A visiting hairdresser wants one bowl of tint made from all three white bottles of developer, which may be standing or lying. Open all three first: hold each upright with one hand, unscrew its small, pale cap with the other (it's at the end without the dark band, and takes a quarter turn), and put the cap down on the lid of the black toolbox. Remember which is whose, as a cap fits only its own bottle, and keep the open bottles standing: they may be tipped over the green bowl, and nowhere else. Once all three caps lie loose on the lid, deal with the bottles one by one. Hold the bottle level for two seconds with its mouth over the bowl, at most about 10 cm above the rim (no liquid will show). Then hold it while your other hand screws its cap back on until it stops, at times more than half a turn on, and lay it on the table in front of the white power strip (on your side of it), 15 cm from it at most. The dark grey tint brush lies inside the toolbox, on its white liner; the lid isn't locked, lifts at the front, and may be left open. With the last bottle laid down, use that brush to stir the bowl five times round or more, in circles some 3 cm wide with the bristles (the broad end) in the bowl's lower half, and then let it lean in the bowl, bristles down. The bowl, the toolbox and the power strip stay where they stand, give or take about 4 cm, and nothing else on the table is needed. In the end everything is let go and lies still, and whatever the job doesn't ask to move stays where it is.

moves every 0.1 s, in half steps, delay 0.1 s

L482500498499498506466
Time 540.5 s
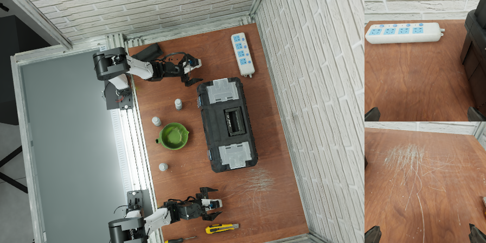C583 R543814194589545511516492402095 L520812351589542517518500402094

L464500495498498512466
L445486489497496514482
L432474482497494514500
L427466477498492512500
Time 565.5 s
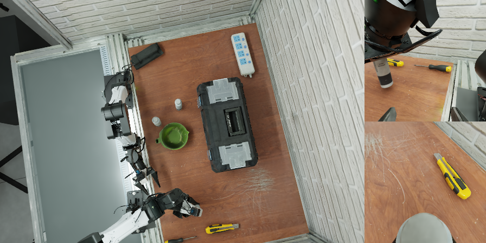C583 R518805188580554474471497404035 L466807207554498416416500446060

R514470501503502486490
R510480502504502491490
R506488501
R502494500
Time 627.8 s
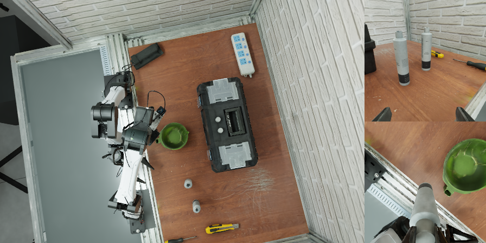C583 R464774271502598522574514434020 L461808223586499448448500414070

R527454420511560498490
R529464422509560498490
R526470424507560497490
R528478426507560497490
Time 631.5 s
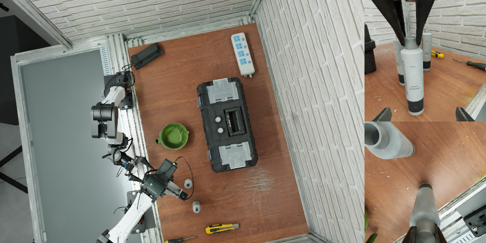C583 R483796216515599492452501412020 L461808223586499448448500414070

R505498495
R503498496
hold
hold
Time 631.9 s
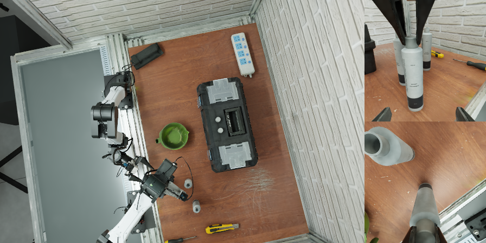C583 R484796216518598490450501413020 L461808223586499448448500414070

hold
R496498499
R496498501
R496498501
R496498501
R496498501
R496498501
R496498501
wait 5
R498498502502498502514 L513500495
R498498502502500502514 L525502489502500500500
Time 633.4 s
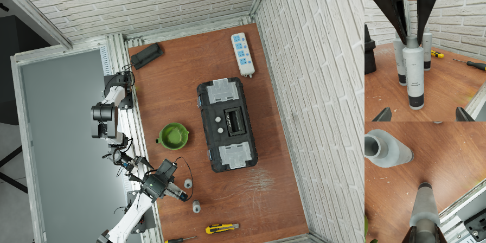C583 R484796215518598490450500413021 L461808223586499448448500414070

R500498502502500502513 L549502482502496500500
R504498503 L569500474502494500500
R504502503505498505500 L574504469
R504504503510498512500 L568516467502498500500
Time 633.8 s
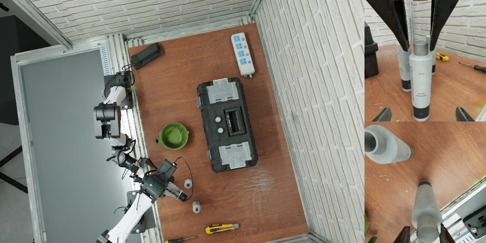C583 R483795215516598491451500413033 L470806221588499453453499412070

R504506501511498517500 L554534466
R506506501511498517500 L544546466506504501500
R503504505509496514500 L535548471508506502500
R503504507508496512500 L528542473506506501500
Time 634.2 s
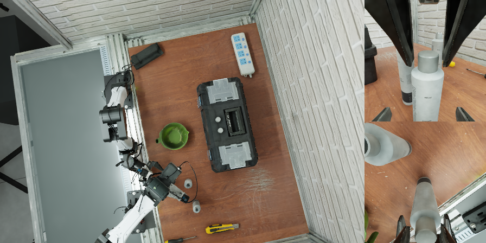C583 R483795215509600496450501413033 L478809218589499454454499411070

R503506505506496511500 L523534476504506501500
R504508503504498509500 L519532479
R504508501502500509500 L518532483
R504508501502500509500 L517532485
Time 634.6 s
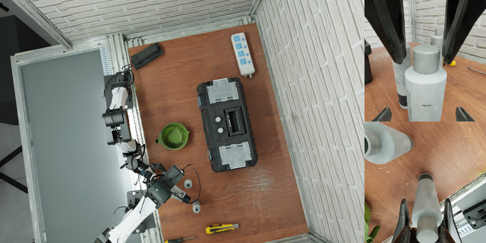C583 R483795215505600499451502413033 L481810216588499453453499412070

R506508501502500511500 L517532485
R506508499502500511500 L517534485
R506508501502498509500 L513530486
R504508501 L510528490
